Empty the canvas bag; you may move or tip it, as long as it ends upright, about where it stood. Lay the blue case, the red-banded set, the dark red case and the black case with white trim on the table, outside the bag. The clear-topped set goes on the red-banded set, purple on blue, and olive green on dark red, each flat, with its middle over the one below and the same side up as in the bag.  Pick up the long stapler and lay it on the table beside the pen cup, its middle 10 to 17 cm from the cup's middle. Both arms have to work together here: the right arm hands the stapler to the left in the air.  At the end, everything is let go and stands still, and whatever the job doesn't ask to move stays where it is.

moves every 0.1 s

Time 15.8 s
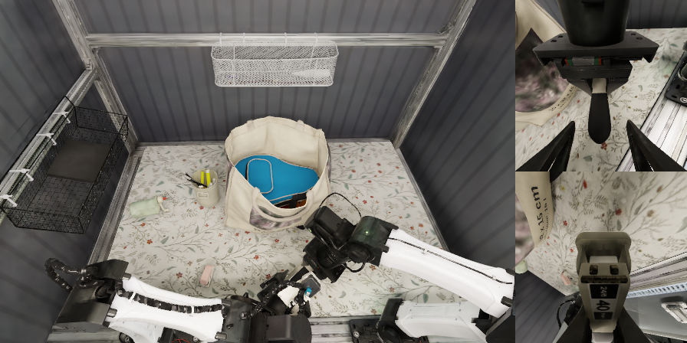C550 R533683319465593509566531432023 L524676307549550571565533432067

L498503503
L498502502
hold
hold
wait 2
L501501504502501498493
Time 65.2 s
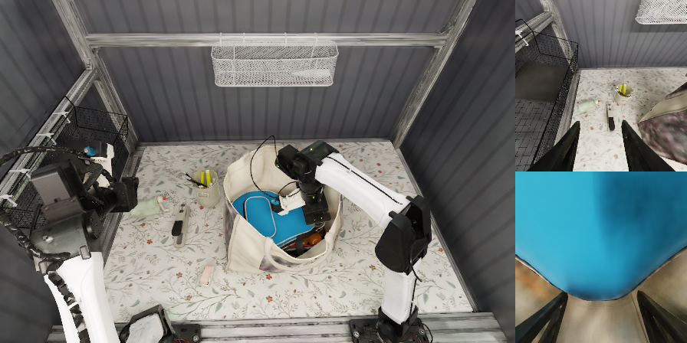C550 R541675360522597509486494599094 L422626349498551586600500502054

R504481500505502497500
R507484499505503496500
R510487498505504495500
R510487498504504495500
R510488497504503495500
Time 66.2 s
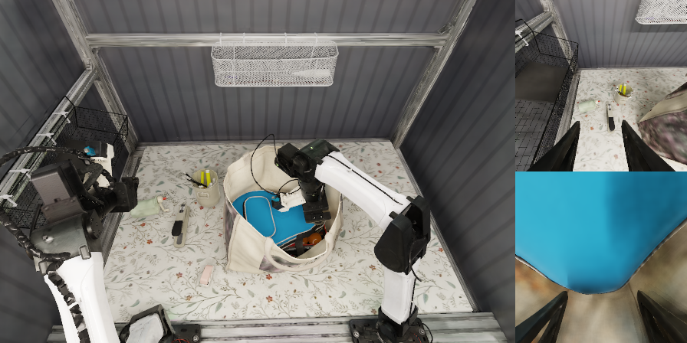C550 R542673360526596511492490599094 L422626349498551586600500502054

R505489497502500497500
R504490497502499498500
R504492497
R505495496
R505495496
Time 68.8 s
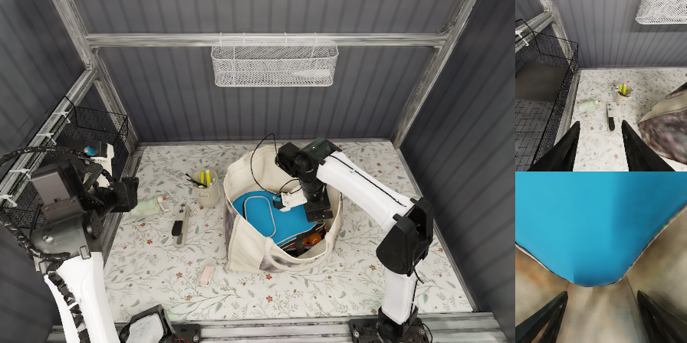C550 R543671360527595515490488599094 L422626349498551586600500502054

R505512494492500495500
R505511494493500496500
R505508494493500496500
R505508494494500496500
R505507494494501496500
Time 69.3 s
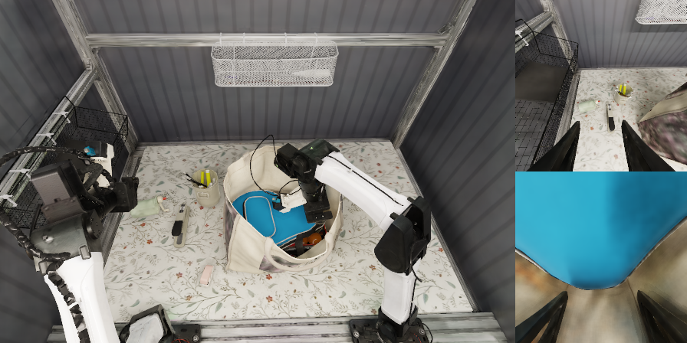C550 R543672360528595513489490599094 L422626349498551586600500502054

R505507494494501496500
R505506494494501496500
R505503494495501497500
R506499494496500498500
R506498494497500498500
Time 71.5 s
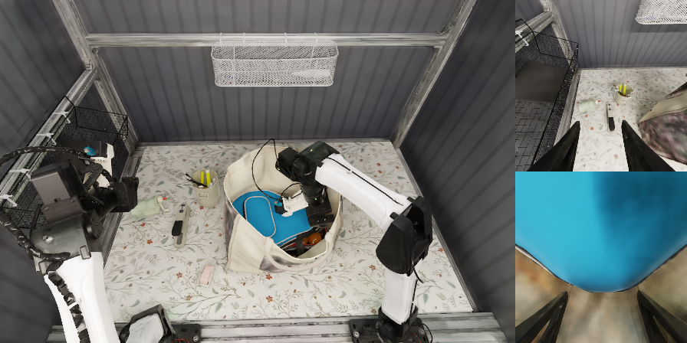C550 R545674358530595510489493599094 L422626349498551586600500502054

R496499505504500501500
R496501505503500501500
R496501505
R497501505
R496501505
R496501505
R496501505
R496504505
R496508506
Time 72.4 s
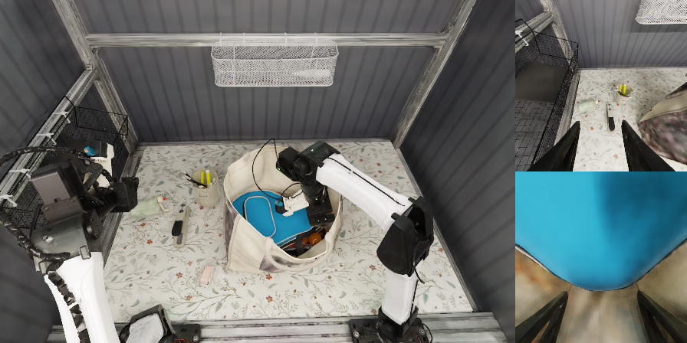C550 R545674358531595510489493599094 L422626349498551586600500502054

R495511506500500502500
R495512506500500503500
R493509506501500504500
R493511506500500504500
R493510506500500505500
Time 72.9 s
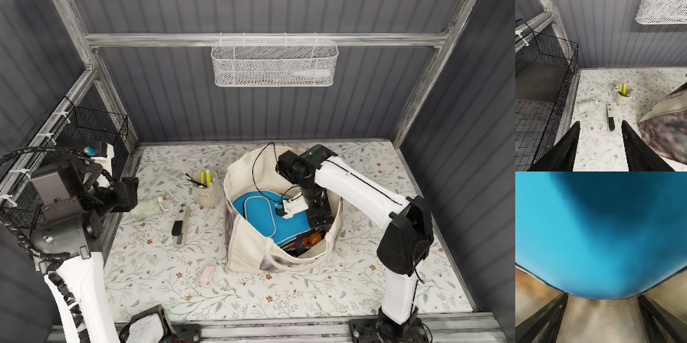C550 R546677358531594510489493599094 L422626349498551586600500502054

R493510506499500505500
R493511505499499505500
R492511504499499505500
R491511504499499505500
R491508504499499505500
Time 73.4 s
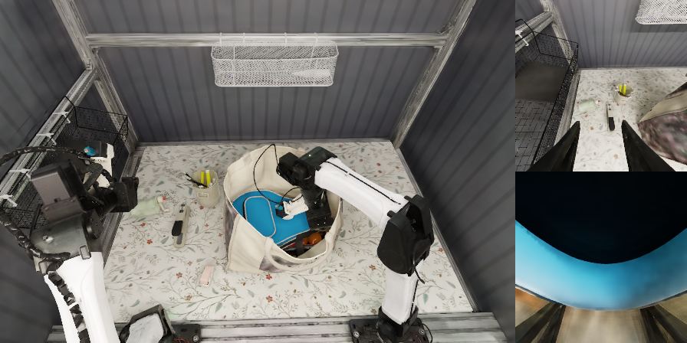C550 R546679358531595509490494599094 L422626349498551586600500502054

R491506505500499505500
R492505504500499504500
R493505504500499504500
R493505504499499504500
R493504504499499504500
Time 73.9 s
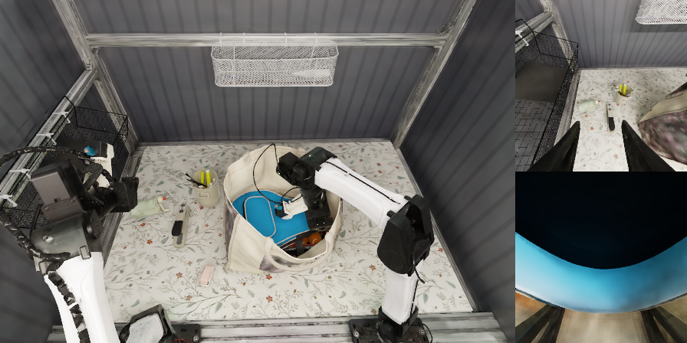C550 R545680359529595509490494599094 L422626349498551586600500502054

R494504503500499503500
R495503503
R497503502
R497502501
R498502501
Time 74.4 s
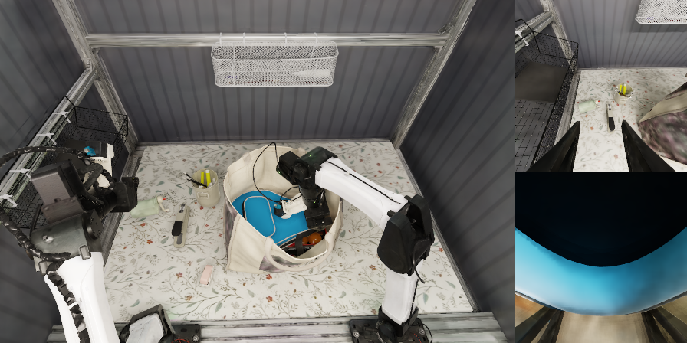C550 R544680359527596509489494599094 L422626349498551586600500502054

R499502501
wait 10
R497499500500500501500
R494498499500500502500
R494497500
R494496501500500503500
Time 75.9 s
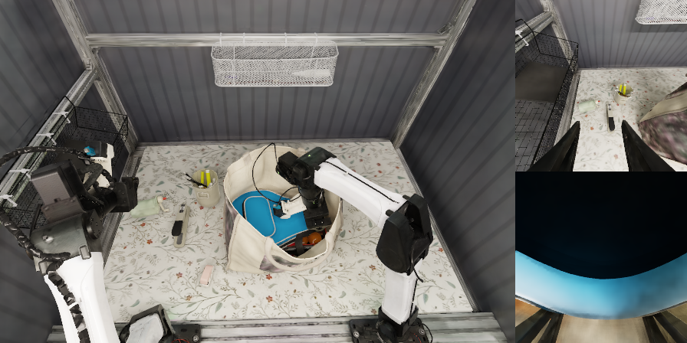C550 R544681359527596508489495599094 L422626349498551586600500502053

R495496501
R496496501
R496496501
R497496501
R497496501
R497496501
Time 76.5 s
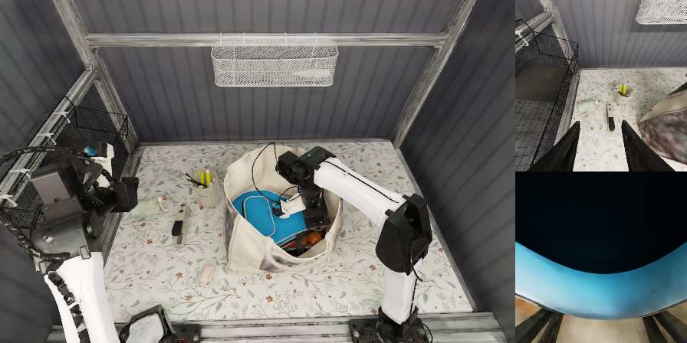C550 R543681359525596508489495599094 L422626349498551586600500502053

R498496501
R499497500
R500498500
hold
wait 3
R500499499500500500460
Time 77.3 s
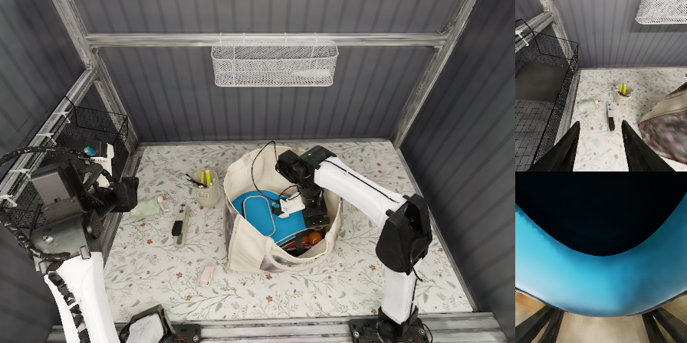C550 R542680360524597508490495599094 L422626349498551586600500502053

R500499499500500500460
R500499500500500500460
R500499500500500500460
R500499500500500500460
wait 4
R500493501501498498490
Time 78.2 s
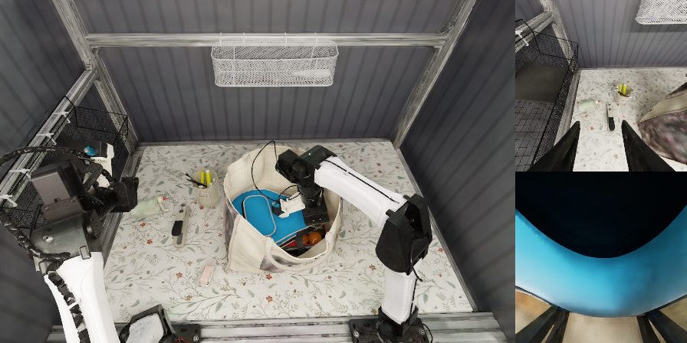C550 R542680360524597508489495599081 L422626349498551586600500502053

R499487502503497496490
R499485502503496495490
R499488502502496494490
R500494501501497495490
R500497501500498496490
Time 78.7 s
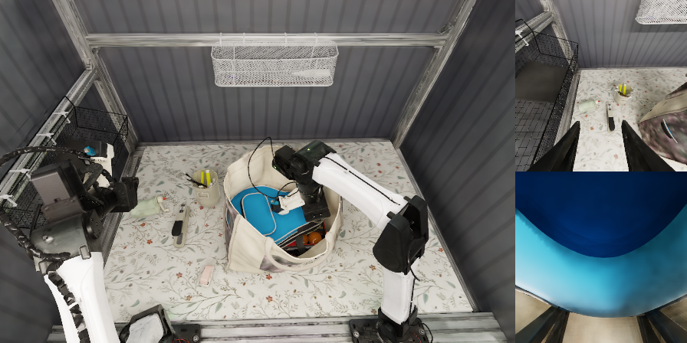C550 R542674361528595513485491598081 L422626349498551586600500502053

hold
hold
R500503499
R500504499
R500504499
R500503499
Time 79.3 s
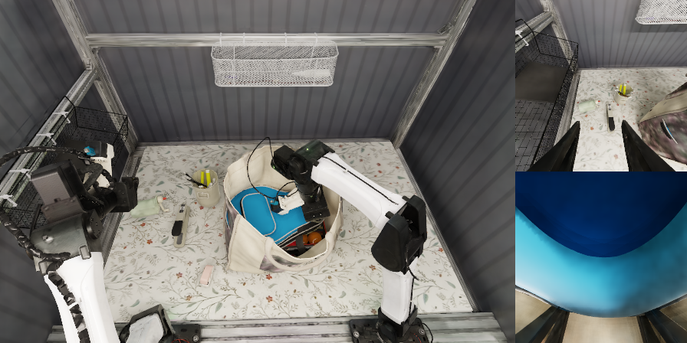C550 R542674361529595513484491598081 L422626349498551586600500502053

R501502499
hold
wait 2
R500488503506496497490
R499474507513492494490
R498462510518489491490
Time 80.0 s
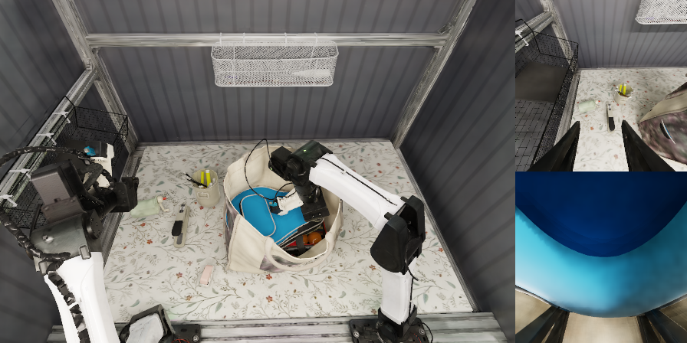C550 R541672362533593519480487597081 L422626349498551586600500502053

R499453512522487491490
R499448512524487491490
R500445511525487491490
R500442510526489491490
R501441508527490491490
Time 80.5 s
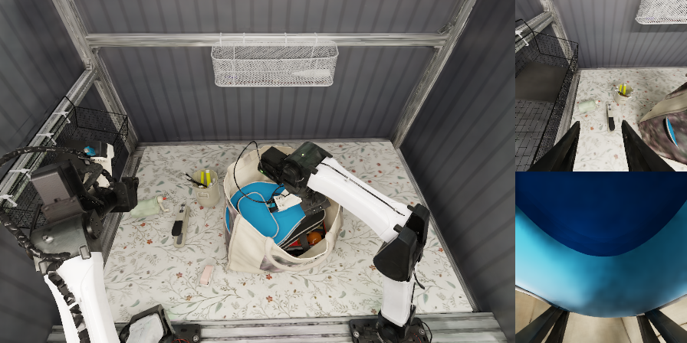C550 R539659364538581544463470588081 L422626349498551586600500502053

R502439506528492492490
R503438504529494494490
R506437502528497498490
R509438500527499502490
R515441496525503510490
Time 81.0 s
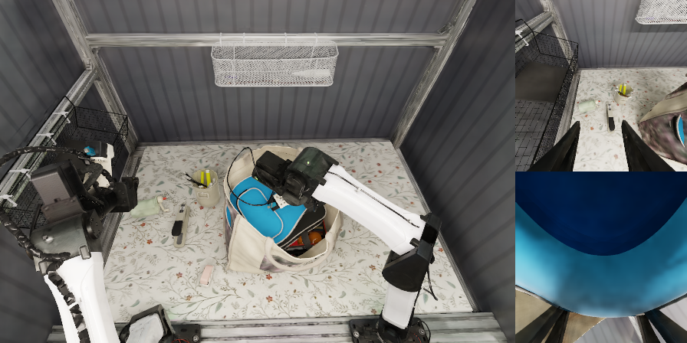C550 R538641364539562569449452572081 L422626349498551586600500502053

R518443492523505516490
R522446489522508522490
R523450487520509525490
R525454484518509527490
R526457482516508528490
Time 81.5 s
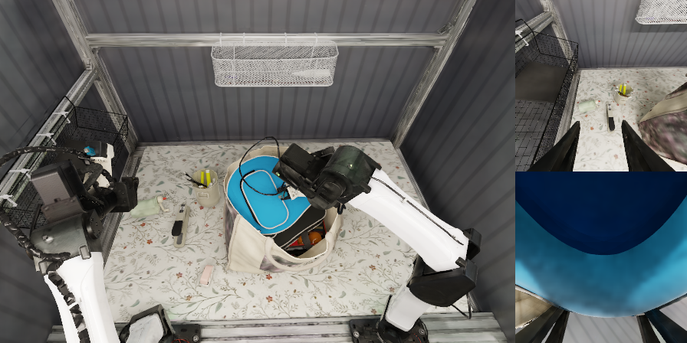C550 R544626358530556577465431564081 L422626349498551586600500502053

R529462477512506529490
R531467473509503528490
R521479481506502521490
R519485479504499520490
R518489478502498520490
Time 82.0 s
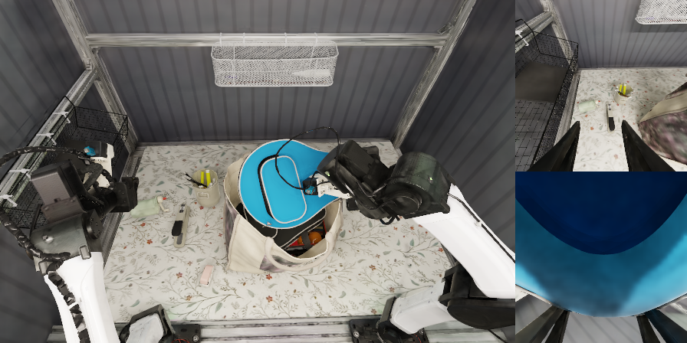C550 R555616349517557581483421559081 L422626349498551586600500502053

R515491481501498518490
R520485480502498521490
R524486480501498521490
R528492485499499519490
R530495491498500517490
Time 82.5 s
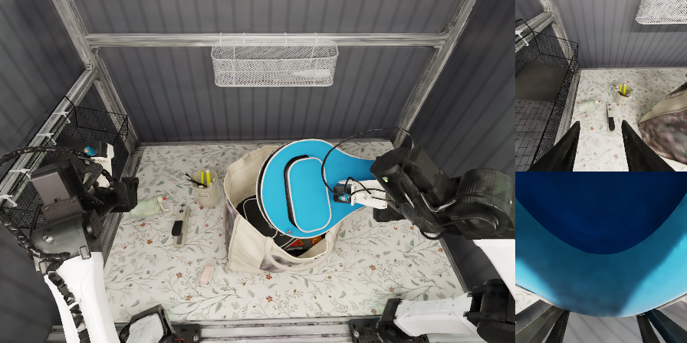C550 R566613341504561580496421561081 L422626349498551586600500502053

R528500502497501513490
R521503511496501510490
R518505517496500508490
R516504519497498507490
R516503520498497506490
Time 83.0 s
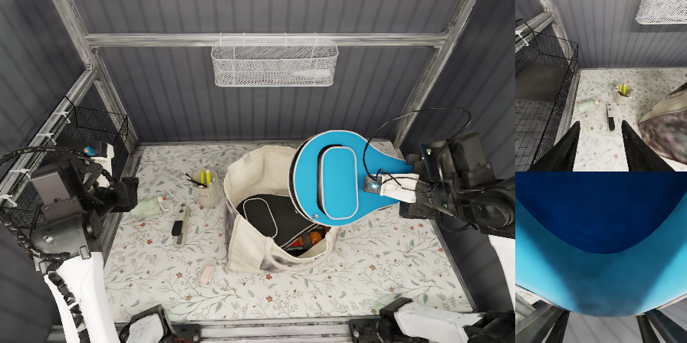C550 R582618343509570571508428569081 L422626349498551586600500502053

R516502520499497506490
R519503519499497505490
R523506516498498504490
R527507509498500503490
R529509504498500502490
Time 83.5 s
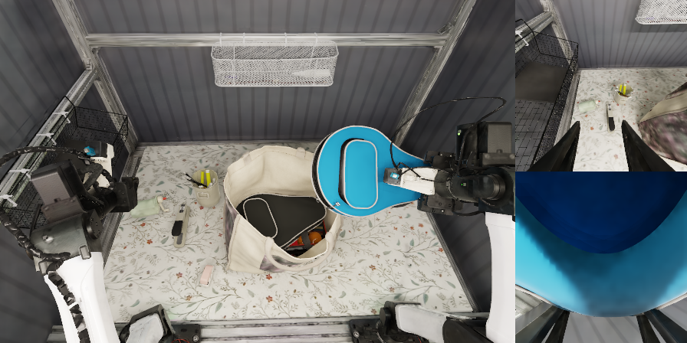C550 R595623346512577563514436576081 L422626349498551586600500502053

R524507501499500501490
R525508497498500500490
R527510495497501500490
R532513492496503500490
R533517490495504500490
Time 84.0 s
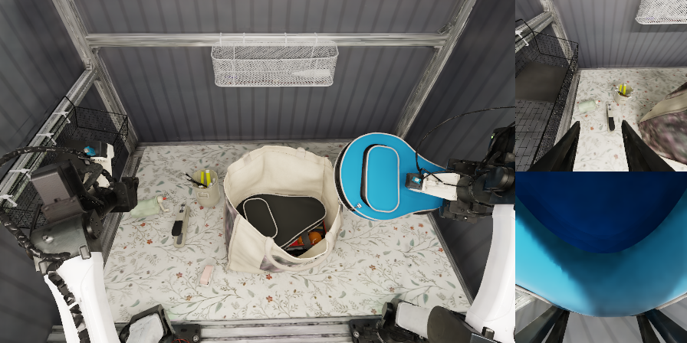C550 R608627344517581556519442579080 L422626349498551586600500502053

R531518490495503499490
R529518490495503499490
R525522491495503499490
R524528491494503500490
R521528493494503500490
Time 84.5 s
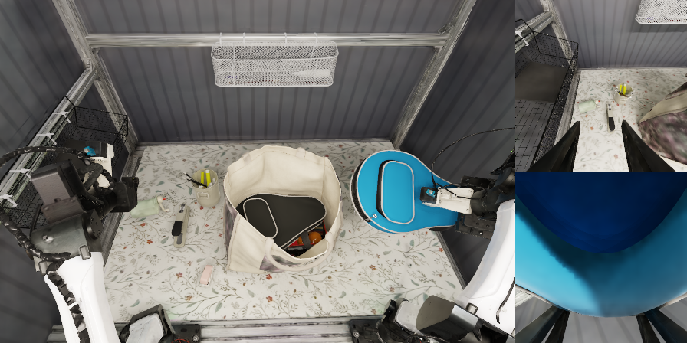C550 R620638338521588543525453585080 L422626349498551586600500502053

R517529493495503500490
R514531493495504499490
R514537491494505499490
R512522493497505497490
R512521493497505496490
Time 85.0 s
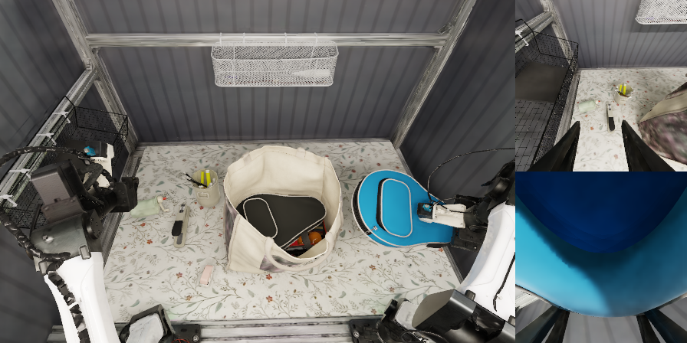C550 R624654334518594529530467590080 L422626349498551586600500502053

R512524492497505496490
R512535488494506498490
R511525490496506498490
R513523490496506497490
R514526489496507496490
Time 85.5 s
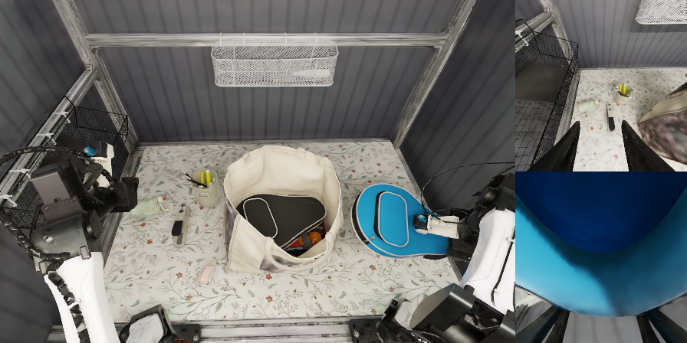C550 R626667330519596518534476591080 L422626349498551586600500502053

R514536484494508497490
R512525487496506497490
R514523487497507496490
R515524486497507495490
R515534481495508496490
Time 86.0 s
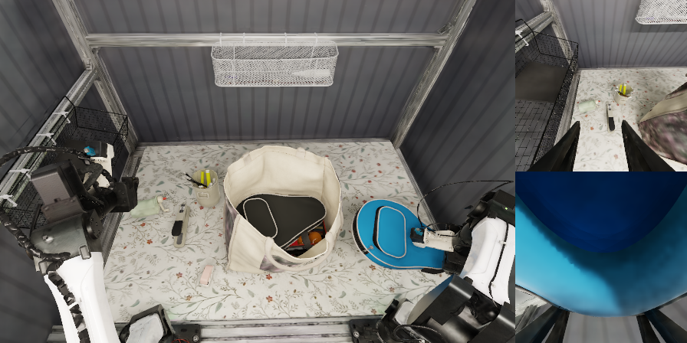C550 R629678325520598509539484591080 L422626349498551586600500502053

R512525484496506496490
R514523486497506495490
R515526485497506494490
R515533481495507495490
R514536481494507496490
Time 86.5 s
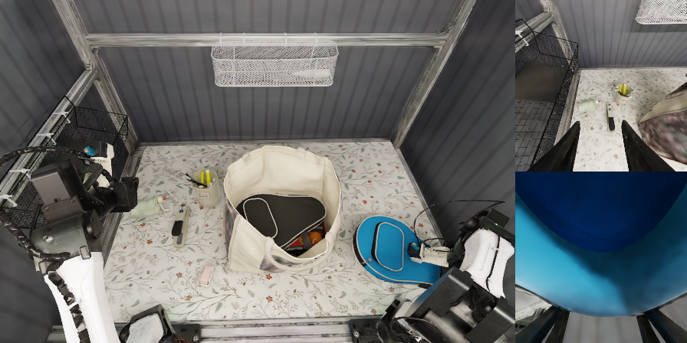C550 R631692318520598499545492589080 L422626349498551586600500502053

R515534485495506496490
R513525490497504496490
R511522494499503495490
R510519497501503495490
R508516497501503497490
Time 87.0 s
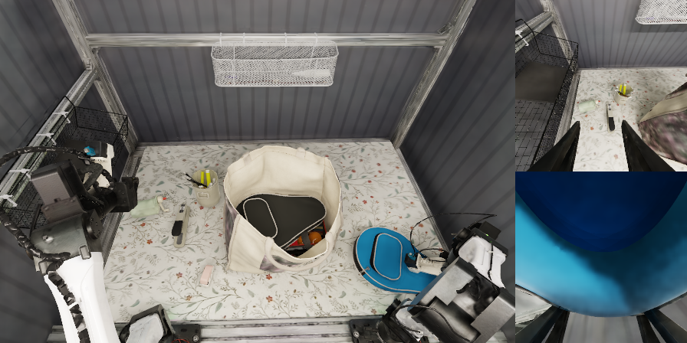C550 R634704314522597493548496587080 L422626349498551586600500502053

R506515497501502498490
R506514499501502497490
R504515498
R503511497
R504508498
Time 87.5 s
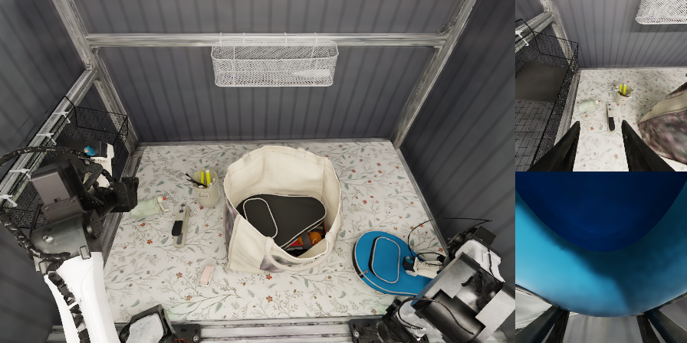C550 R635709314523597493549495587080 L422626349498551586600500502053

R503508498
R502510497
R501510496
R502509497
R502508497
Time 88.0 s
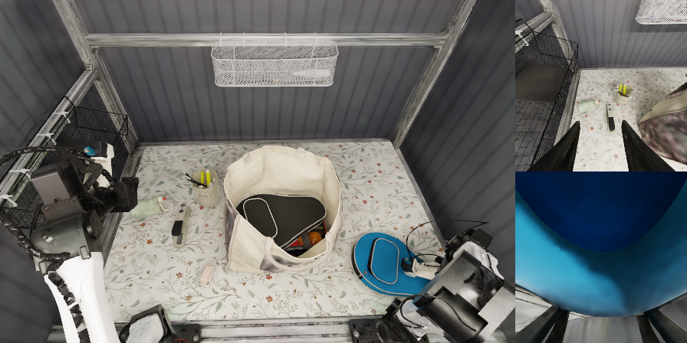C550 R635711314523597493549494587080 L422626349498551586600500502053

R502506497
R501504497
R501502497
R501502496
R500503495
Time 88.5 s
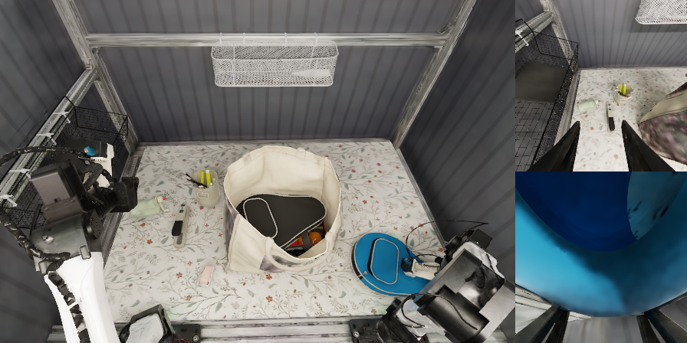C550 R635712314524597494549494587080 L422626349498551586600500502053

R500502495
R500502496
R501500497
hold
hold
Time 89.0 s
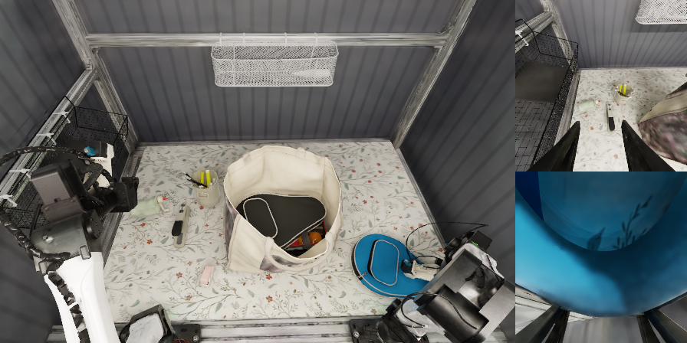C550 R635713313524597493550494587080 L422626349498551586600500502053

hold
hold
R500499500500500500515
R500499500500500500515
R500499501500500500514
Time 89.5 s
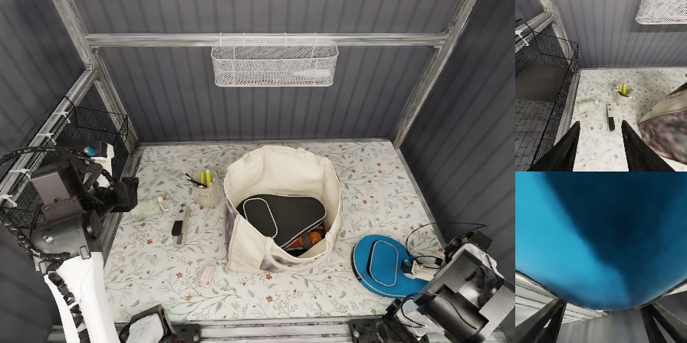C550 R635713313524597493550494587093 L422626349498551586600500502053

hold
hold
hold
R500488501
R500477501
R499465506502499500500
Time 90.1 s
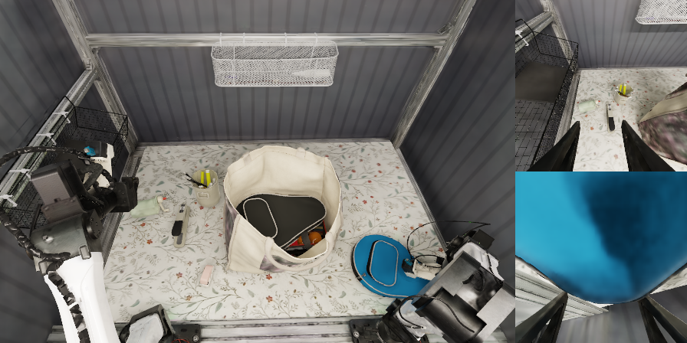C550 R635711313524597493550494587094 L422626349498551586600500502053

R496459510503499499500
R488458518504497501482
R481458526505495502482
R476456534507494502471
R473454540509494501481
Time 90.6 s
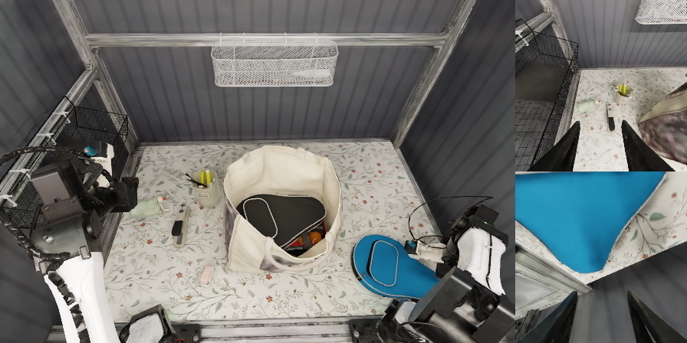C550 R633691324529596502543485589063 L422626349498551586600500502053

R470453542510495502472
R470453542511495502481
R469453540512496502486
R467454538512496503495
R464454536512496503500
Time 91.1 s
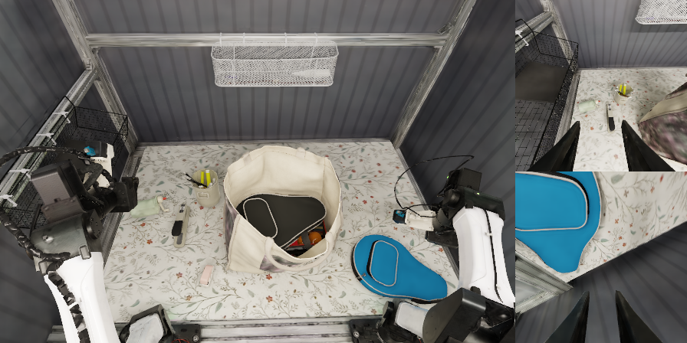C550 R622671341530593522532469589036 L422626349498551586600500502053

R463453535512496503500
R461454534512495503500
R461454533512496503500
R459456531512495503500
R457458529512495503500
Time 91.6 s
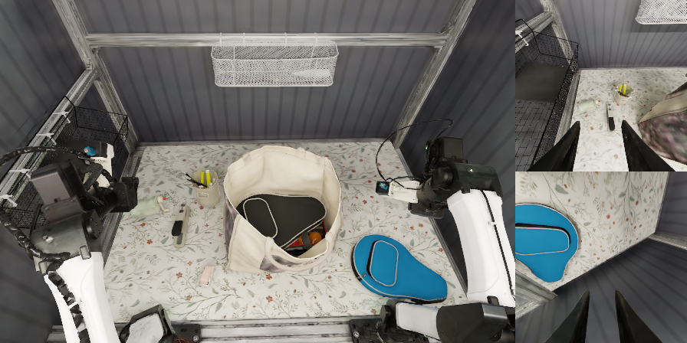C550 R604651354524588541523454586036 L422626349498551586600500502053

R453460525511495503500
R450462523511494503500
R454468520510495503500
R459473517509497502500
R464476515508498502500
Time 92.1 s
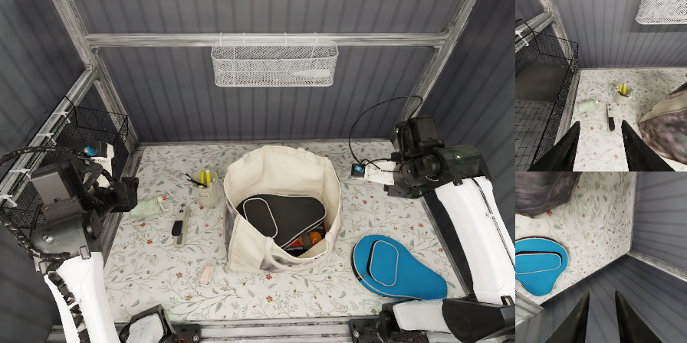C550 R584638361515583554514444582036 L422626349498551586600500502053

R476483513506499502500
R475484512507499502500
R471483511507498501500
R461478513509496501500
R458478511509496501500
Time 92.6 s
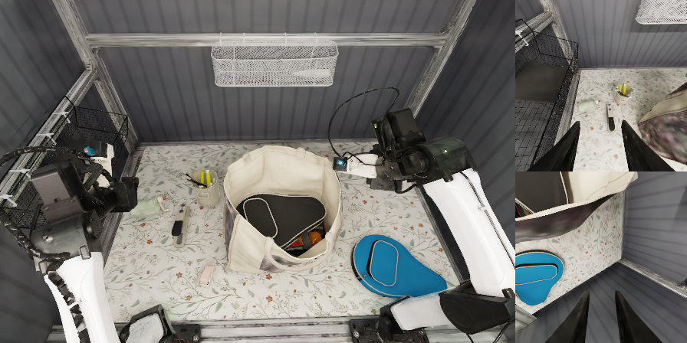C550 R571631364510579560509439579036 L422626349498551586600500502053

R458481508508496501500
R458484505507497501500
R458486503507497501500
R458488501507498500500
R457489499507498500500
